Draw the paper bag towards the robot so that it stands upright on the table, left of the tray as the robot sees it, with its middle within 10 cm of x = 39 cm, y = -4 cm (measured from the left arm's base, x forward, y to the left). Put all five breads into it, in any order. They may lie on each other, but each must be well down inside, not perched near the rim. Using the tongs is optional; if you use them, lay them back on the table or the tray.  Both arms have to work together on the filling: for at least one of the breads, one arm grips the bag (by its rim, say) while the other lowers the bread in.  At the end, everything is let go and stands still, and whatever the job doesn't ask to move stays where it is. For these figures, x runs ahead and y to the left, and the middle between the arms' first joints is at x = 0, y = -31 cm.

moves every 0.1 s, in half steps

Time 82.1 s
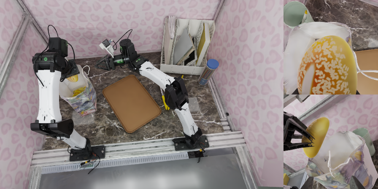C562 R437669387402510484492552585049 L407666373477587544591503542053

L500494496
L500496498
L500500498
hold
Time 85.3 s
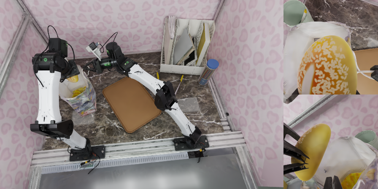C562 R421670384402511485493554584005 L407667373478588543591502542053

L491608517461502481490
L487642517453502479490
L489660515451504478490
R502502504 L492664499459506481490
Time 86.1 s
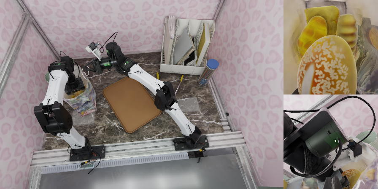C562 R421669383402511483491553584005 L402712370492599507590504543053

L487568513508504497490
L489544513508504499490
L491526513508504499490
L495510510506504500490
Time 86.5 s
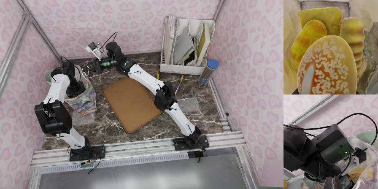C562 R421669383402511483491553584005 L401720371493599510590502543053

L498504504
L498498498500504498520
L498498494498504498520
L499498492498504498514
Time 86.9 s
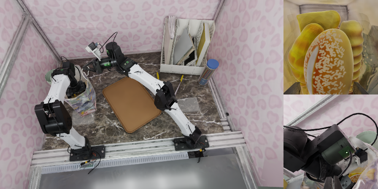C562 R421669383402511483491553584005 L401720372493599512591502542072

L501498492
L501500492
L500502494
L500502494
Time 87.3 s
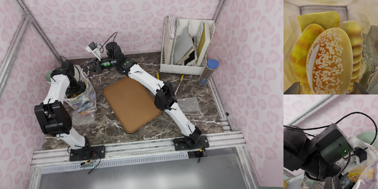C562 R421669383402511483491553584005 L400720372493599512591501541072

L500502494
L500502494
L500502494
L500502496
L500502496
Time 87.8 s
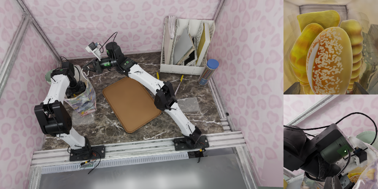C562 R421669383402511483491553584005 L401720372493599512591501541072

hold
hold
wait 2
L502488498
L506474496498498500500
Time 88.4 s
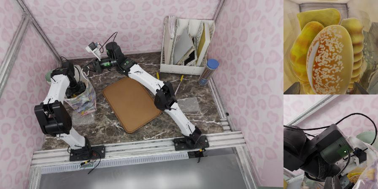C562 R421669383402511483491553584005 L401720371493599510591502541072

L516438495500496500495
L524402498504496502495
L530374506510496503483
L536364503510498505486
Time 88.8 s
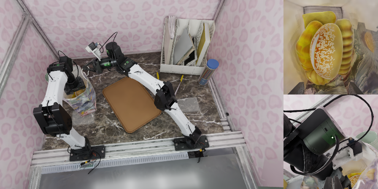C562 R421669383402511483491553584005 L403706372493599513591500542058

L532364498513498509492
L528370496517498513500
R500502500500502500536 L519374493523496518500
R500500500500502500536 L510370497533496520500
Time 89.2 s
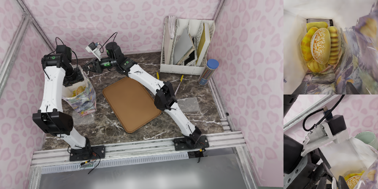C562 R420670384402511485493551586028 L408686373489596525591500542053

R502500496496498500523 L497358482542496525500
R505494492494496502500 L490350467550496530500
R513492493494496502500 L494366441550496528520
R521490493494496502500 L503386426546496525520
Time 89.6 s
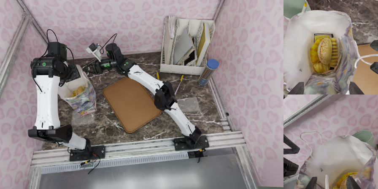C562 R420674385402513486495552585040 L408665366479586546591500541067

R548476496496496502500 L504422440535494519530
R577446496499496508500 L503450462523494516520
R600420497503498510506 L496480496511492511511
R610408500507496515506 L497496512503494508500
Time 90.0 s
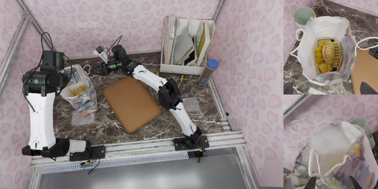C562 R430679387402516487498557582044 L409656357474579556591501542092

R615406496509494515527 L497500516502494506500
R615416490509492515524 L499496518504496504500
R605428486509492513530 L501496518
R596434483509490511519 L501496518
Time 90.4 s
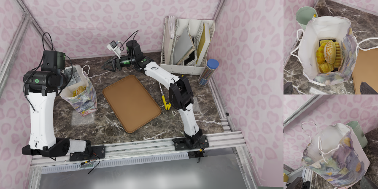C562 R447674391402514489499556583082 L409657357472579555590502543092

R572438479509490511516 L501496518
R554444474507488509507 L501494514
R532450470507490509500 L501492510
R518454469508490507500 L502492506
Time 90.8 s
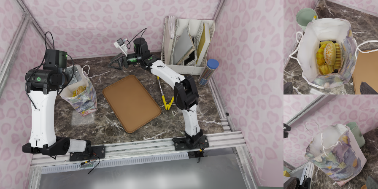C562 R454672392401513488497555583092 L409657358471578555590503544092

R512454469506492506500 L500494504
R512454471506492506500 L500496502
R512454473506492506500
R512454473506492506500
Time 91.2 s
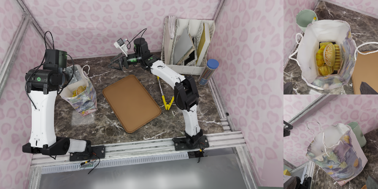C562 R454671391402512487496555584092 L409656359471577556590502544092

R510458477506494506500
R507470482504496504500
R503490492
R498506500
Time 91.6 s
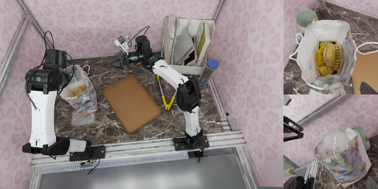C562 R456664388402509485492552585092 L409656359471577556590502544092

R496514504
R496512504
R496512504
R496510504
R496510504
R496508504
R498508504
R498508504
R498508504
R498508504
R498508504
R498508504
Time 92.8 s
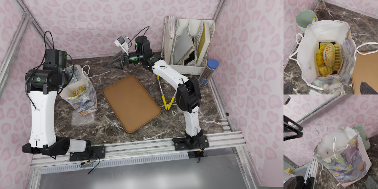C562 R456665388402509485492552585092 L409656359471577556590502544092

R498506504
R498504502
hold
hold
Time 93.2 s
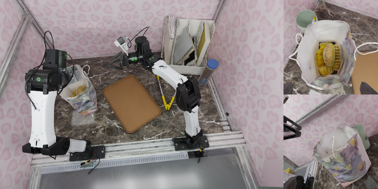C562 R456666389402510485492552585092 L409656359471577556590502544092

hold
hold
hold
hold
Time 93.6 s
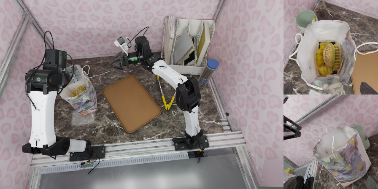C562 R456666389402510485492552585092 L409656359471577556590502544092

done
